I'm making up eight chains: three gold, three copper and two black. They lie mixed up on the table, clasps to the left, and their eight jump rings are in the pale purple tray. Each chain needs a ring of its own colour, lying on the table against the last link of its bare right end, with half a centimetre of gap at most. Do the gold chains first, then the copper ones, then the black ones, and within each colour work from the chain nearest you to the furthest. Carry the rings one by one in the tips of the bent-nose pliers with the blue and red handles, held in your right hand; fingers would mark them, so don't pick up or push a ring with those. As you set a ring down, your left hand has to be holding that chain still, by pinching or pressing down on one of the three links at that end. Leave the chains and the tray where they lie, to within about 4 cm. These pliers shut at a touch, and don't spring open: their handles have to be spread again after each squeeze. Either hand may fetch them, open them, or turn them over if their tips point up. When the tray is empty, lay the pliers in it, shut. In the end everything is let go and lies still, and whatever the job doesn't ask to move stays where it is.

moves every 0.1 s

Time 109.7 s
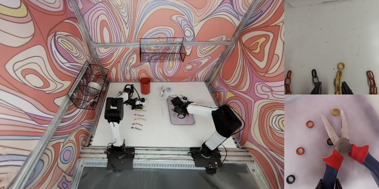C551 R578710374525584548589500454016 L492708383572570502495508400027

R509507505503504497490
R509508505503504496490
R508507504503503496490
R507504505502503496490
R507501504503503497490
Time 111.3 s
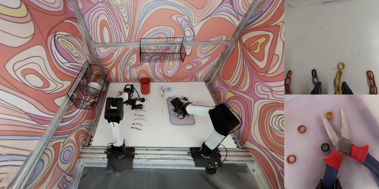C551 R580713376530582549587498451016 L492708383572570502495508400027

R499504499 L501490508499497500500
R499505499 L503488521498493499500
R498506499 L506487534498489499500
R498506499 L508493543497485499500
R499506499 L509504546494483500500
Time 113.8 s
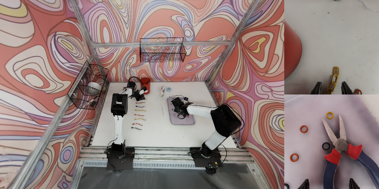C551 R580710376527582551587502451054 L497712413568570523533498406027

R503469504502495500540
R509482500500490498533
R513492496498486497517
R513496495498484497500
R509495499499482498500
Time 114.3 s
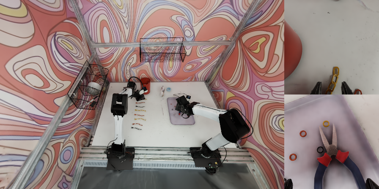C551 R585706374523583552591500460091 L497712413568570522533498406027

R507494501500481499500
R505493503501481499500
R504493503502482499500
R498495505503487500500
R494497505503493501500
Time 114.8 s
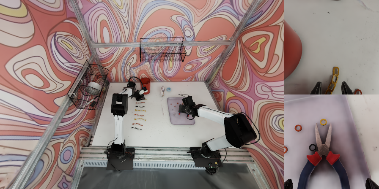C551 R589706373516583553597498475091 L497712413568570522533498406027

R492502506503496501500
R493507506503498501500
R495513504
R496516504
R495514505
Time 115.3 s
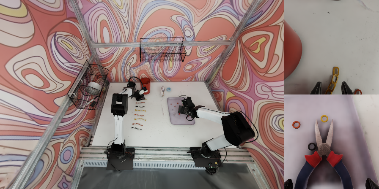C551 R589711373515583553597498476091 L497712413568570522533498406027

R495510506
R495507507503499501500
R495504506
R495505505
R496506504
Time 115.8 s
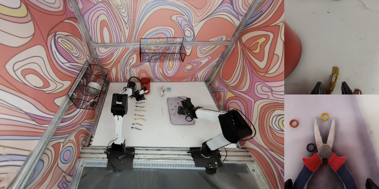C551 R588714374515583554597498476091 L497712413568570522533498406027

R496508502
R496506502
R496503503
R495500504
R495500504
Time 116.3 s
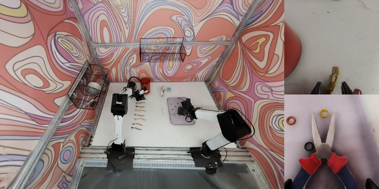C551 R588715374515583554597499476091 L497712413568570522533498406027

R496500503
R496500503
R496500502
R497499502
R498499501
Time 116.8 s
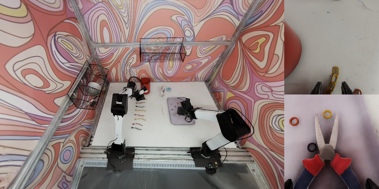C551 R588716374514582555597499476091 L497712413568570522533498406027

hold
hold
R499496501500500500494 L502500500501502500500
R499492501500500500494 L503500499501504500500
R499492500500500500489 L504502499500507500500
R500492501500500500489 L506504497500510500500
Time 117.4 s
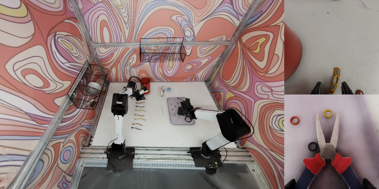C551 R587716374514583555597499477080 L497713414567571521530499405027

R500492501501500500491 L505507495500509499500
R500492502 L505509492499507499500
R500492502 L504506492499505498500
R500492502 L504503494499504498500
R500492502 L504500496500503498500
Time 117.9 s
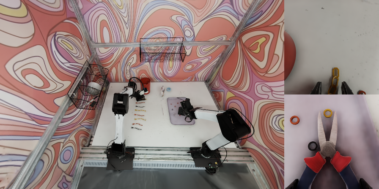C551 R587715374514583555597499477074 L498716413568572517525499403027

R500493502 L504499497500502498500
R500496502 L504498497500502497500
L503498497500502497500
R500500500500500500494 L503499498
R500500500500500500494 L502499498
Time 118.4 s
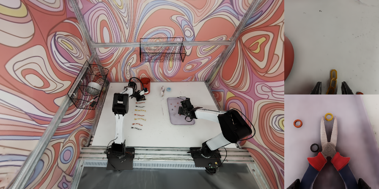C551 R587714374514582555597499477070 L498715413569570516524499403027

R500500500500500500489 L500500499
R500500500500500500489
R500500500500500500489 L499503499
R500500500500500500494 L499504499
R500496500500500500494 L499505499
